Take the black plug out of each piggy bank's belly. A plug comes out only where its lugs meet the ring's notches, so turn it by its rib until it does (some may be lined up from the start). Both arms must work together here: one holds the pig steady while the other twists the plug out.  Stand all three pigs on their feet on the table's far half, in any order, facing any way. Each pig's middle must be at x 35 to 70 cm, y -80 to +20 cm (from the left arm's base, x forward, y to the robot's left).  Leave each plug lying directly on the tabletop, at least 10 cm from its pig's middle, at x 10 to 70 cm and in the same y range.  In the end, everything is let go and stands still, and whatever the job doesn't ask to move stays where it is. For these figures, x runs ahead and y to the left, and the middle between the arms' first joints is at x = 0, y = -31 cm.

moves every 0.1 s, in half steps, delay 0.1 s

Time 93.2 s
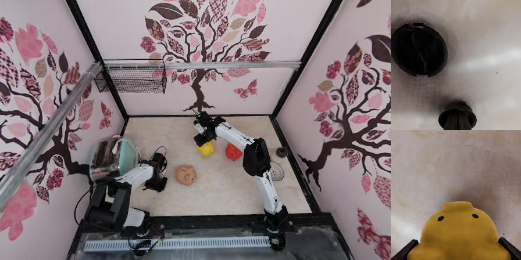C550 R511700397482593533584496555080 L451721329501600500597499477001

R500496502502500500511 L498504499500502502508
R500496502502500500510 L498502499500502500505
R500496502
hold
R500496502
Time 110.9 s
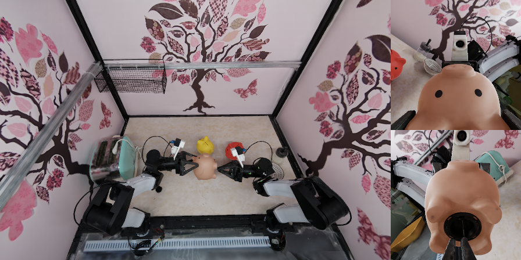C550 R523667333400494507502563578008 L504659339600495505501439421082

R480498511516504500500
R483498514515504501500
R489496515511504502500
R493492514509504502500
R496486511509502502500
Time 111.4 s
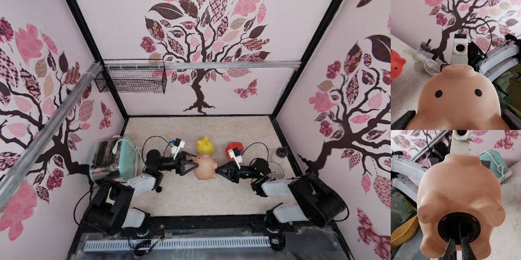C550 R521669333400495507503560580008 L504659339600495505501439421082

R496486509509500502500
R496486509507500503500
R496486509507500503500
R497490507
R499496504
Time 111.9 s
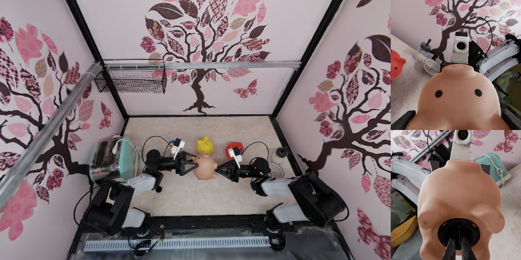C550 R520668334400494508503557582008 L504659339600495505501439421082

hold
hold
hold
hold
hold
